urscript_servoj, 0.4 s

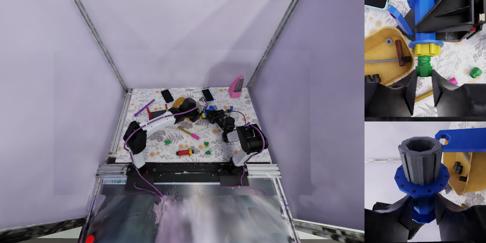R joints 9 96 22 73 -21 89, 370 -147 161, 86 51 -2, -2 -2 -100, 34. L joints -48 104 84 -18 7 10, 329 -78 175, 44 -66 -61, -86 -51 -6, 27. Camera -174 11 958, 51 2 -86, 1 -100 -2
servoj([0.1608, 1.6702, 0.3753, 1.2672, -0.3615, 1.5600]) # right
rq_move(156) # right
servoj([-0.8300, 1.8147, 1.4599, -0.3131, 0.1213, 0.1684]) # left
rq_move(177) # left

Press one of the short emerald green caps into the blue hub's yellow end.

servoj([0.1636, 1.6682, 0.3789, 1.2529, -0.3339, 1.5625]) # right
rq_move(255) # right
servoj([-0.8328, 1.8360, 1.4769, -0.3421, 0.1085, 0.1596]) # left
rq_move(255) # left
